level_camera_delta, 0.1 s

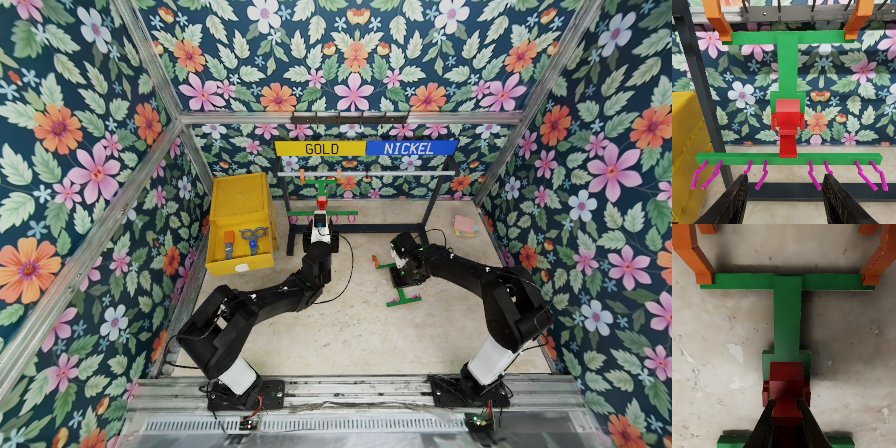R 223 844 439, -6 97 22, 98 1 21, 16. L -42 640 529, -2 1 100, 100 2 2, 50. Camera 886, 0 77 63, 100 0 0

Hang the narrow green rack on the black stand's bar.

R502461495503500500485 L500500500500500500501
